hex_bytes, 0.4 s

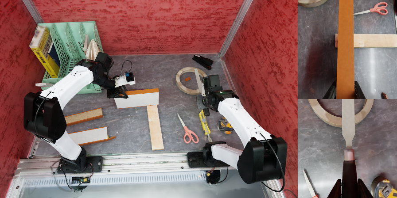R 292 721 437, 13 88 46, 99 -14 0, 22. L -106 671 449, 62 79 1, 10 -7 -99, 22. Camera 848, 1 85 53, 100 -1 0

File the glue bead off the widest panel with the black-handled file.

870AD48A680F7D17F3FFF74C81764E9287BF6ACFFF
